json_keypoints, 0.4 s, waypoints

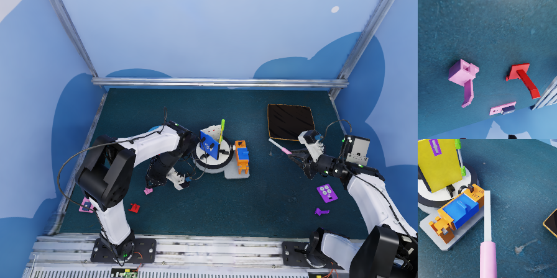R 286 -246 166, 58 65 -49, 74 -68 -3, 11. L 210 242 90, -20 53 -82, -97 4 26, 25. Camera -123 27 847, 57 2 -82, 2 -100 0
{"right": {"points": [216.2, -324.4, 224.2, 274.3, -235.4, 166.5, 297.4, -256.5, 165.5]}, "left": {"points": [233.7, 177.7, 188.9, 188.5, 242.5, 95.8, 232.0, 240.6, 84.2]}}

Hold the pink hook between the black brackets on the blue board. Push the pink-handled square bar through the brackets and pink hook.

{"right": {"points": [216.0, -324.1, 224.2, 278.2, -238.9, 166.2, 293.0, -252.4, 165.6]}, "left": {"points": [255.2, 201.4, 185.4, 202.6, 238.8, 81.7, 242.3, 262.3, 80.3]}}
